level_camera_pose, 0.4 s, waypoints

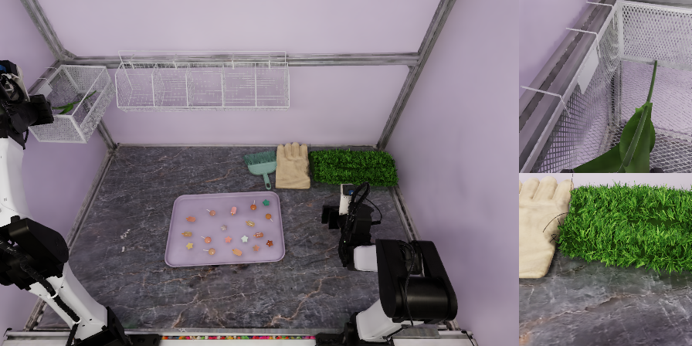R 256 768 508, 0 39 92, 100 -3 1, 91. L -587 451 613, -27 39 88, 96 4 28, 38. Camera 857, 0 77 64, 100 1 0
R564692377500539592600497501091 L353613403473539588596504528038

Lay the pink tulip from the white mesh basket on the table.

L357594394470506595595500530024
